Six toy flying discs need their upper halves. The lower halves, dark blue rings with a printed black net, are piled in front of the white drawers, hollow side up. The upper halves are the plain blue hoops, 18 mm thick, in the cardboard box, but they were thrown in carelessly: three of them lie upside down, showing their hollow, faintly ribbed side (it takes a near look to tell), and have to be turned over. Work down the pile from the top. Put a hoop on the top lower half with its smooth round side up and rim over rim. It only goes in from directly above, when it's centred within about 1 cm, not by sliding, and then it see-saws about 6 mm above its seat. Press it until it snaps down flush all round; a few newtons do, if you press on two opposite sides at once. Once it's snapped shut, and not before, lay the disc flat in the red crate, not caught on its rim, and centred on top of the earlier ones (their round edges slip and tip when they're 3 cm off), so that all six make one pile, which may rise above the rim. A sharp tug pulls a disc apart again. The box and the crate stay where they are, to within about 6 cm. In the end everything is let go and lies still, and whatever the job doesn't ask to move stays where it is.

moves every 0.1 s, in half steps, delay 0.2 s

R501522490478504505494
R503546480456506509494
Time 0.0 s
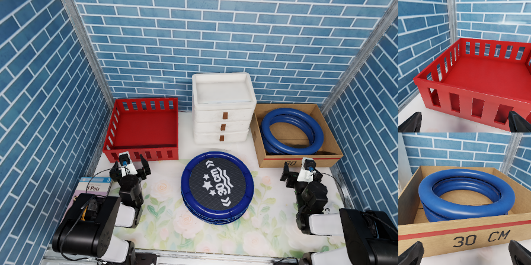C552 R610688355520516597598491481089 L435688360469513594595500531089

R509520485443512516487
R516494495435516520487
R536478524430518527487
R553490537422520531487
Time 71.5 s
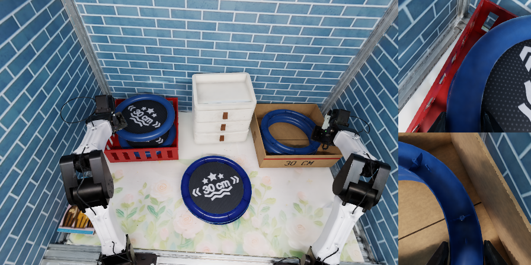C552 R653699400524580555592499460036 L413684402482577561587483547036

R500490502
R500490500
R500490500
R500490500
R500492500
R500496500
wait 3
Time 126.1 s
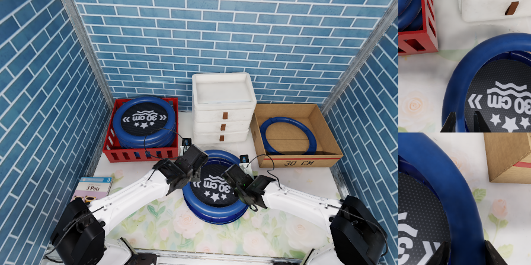C552 R557699341525577559596473495035 L497684348512581557599493490016

R516526497497504490490 L477532481489498517500
R516526497497504490490 L477532481489498517500
R516526495497502488490 L477532481489498517500
R516524495497502490490 L481528481489498515500
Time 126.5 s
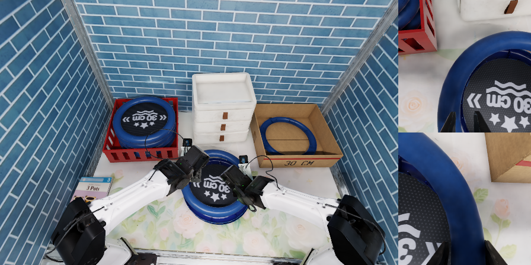C552 R557699341525576560596473494035 L497684348511582557599493491016

R512514495497502492490 L485520485493498512500
R504504500 L491510491496500506500
L496502496
hold
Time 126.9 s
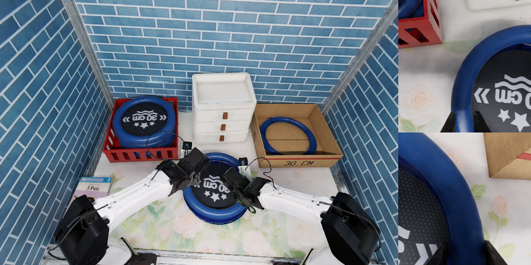C552 R559702341529576558595469493035 L495687346506584553600499492016

hold
L500496502
L500496502
L500496502
L502496502
L502496502
L502496502
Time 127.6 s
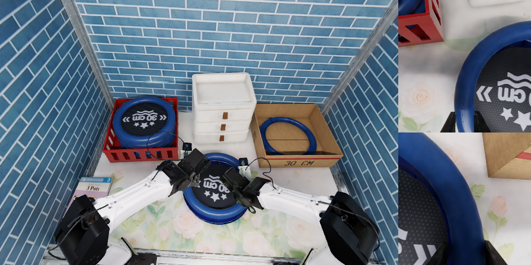C552 R559703341530576558595468493035 L494688345505585553600500492016

L502496502
L502496502
L502496502
R498506500 L502500500498500498500
R498512500500500504490 L502504498494500498500
R498522498 L504510494488502499500
R498532498 L503514492482502499500
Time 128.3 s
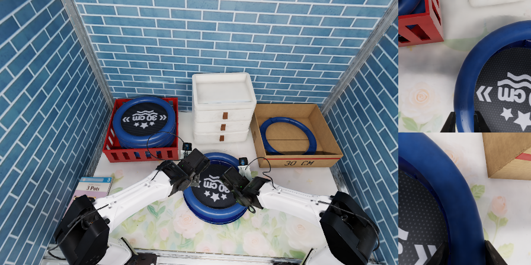C552 R559703341530576558595468493035 L494688345505585553600500492016

R502542494 L503520492476502502500
R503548492496500500490 L504524494472502502500
R503540492 L505528492470502502500
R502530494 L503528490470502500500
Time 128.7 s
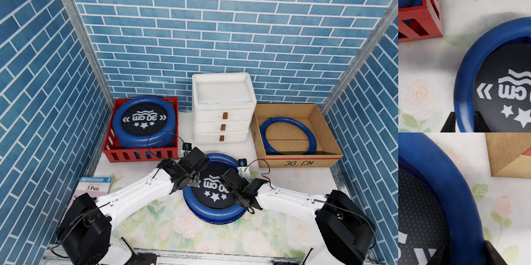C552 R559707341530576558595468493035 L494690345504588547600500492016

R503522492498500502516 L503528490468504500500
R503518490496500502516 L503526490468504500500
R505518486490498501512 L503526490468504502500
R509520477482498501500 L503528488468504502500
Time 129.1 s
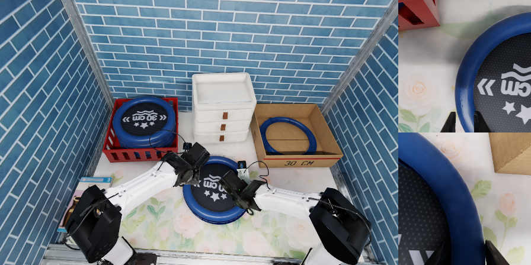C552 R559708341530576558595469492049 L494693345504593536600499493016

R508510469466498506500 L503528486468504502500
R508500463455500511500 L501528486468504502500
R504484464441502522500 L501526486468504500500
R503474460434504528500 L501526486468502500500
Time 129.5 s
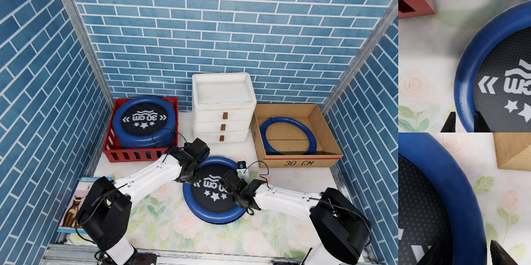C552 R559709340528579554595470494050 L494696345503597526600499492016

R501474460428504535466 L501526486468502500500
R499480458426502537466 L501526486466502502500
R497500458428500533482 L501528488468504502500
R497518460432498531500 L501528490472502500500
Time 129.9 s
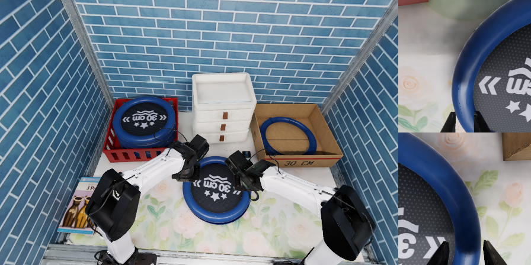C552 R558700342514594530599488492017 L495700345503599514600498493016

R496530464445496524500 L501530490478502499500
R496530472459496521500 L503532492482502499500
R495536478475496516500 L506538496486502499500
R493540486485496511500 L506544500490502497500
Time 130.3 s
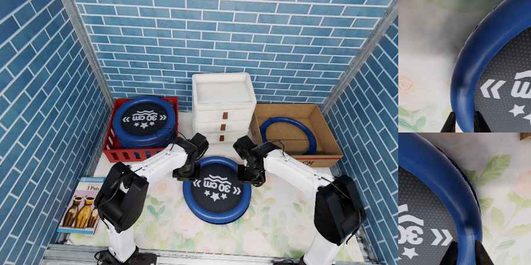C552 R559703343504600507599497490017 L495704346502600506600498493016

R493550486489494509500 L506552502494502496500
R497562486490494507500 L504560498494500498500
R501570480488494505500 L501568492490500499500
R504580472486494503500 L497580484486500501500
